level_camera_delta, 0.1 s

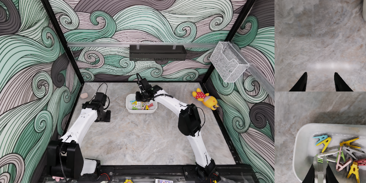R 17 759 580, -34 83 43, 94 31 14, 18. L -204 746 404, 0 96 28, 100 0 1, 47. Camera 872, 1 76 65, 100 -1 0

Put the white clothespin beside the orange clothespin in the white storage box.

R501504498499500499482 L500500500500500500501
